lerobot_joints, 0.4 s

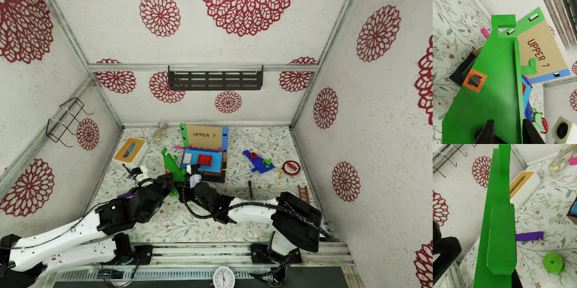R joints 64 89 43 31 10 44, 224 95 198, 57 79 -23, 52 -56 -64, 8. L joints -63 50 44 -28 -43 -82, 222 122 254, 89 -23 -39, 18 -61 77, 25. Camera -130 -64 879, 64 0 -77, -1 -100 0
{"right_j1.pos": 63.6, "right_j2.pos": 88.5, "right_j3.pos": 42.5, "right_j4.pos": 30.5, "right_j5.pos": 9.6, "right_j6.pos": 44.4, "right_grip.pos": 8, "left_j1.pos": -62.5, "left_j2.pos": 50.0, "left_j3.pos": 43.5, "left_j4.pos": -27.7, "left_j5.pos": -42.7, "left_j6.pos": -82.2, "left_grip.pos": 27}

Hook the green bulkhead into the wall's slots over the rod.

{"right_j1.pos": 61.3, "right_j2.pos": 76.4, "right_j3.pos": 54.1, "right_j4.pos": -11.0, "right_j5.pos": 0.3, "right_j6.pos": 57.8, "right_grip.pos": 0, "left_j1.pos": -62.5, "left_j2.pos": 50.0, "left_j3.pos": 43.5, "left_j4.pos": -27.7, "left_j5.pos": -42.7, "left_j6.pos": -82.2, "left_grip.pos": 28}
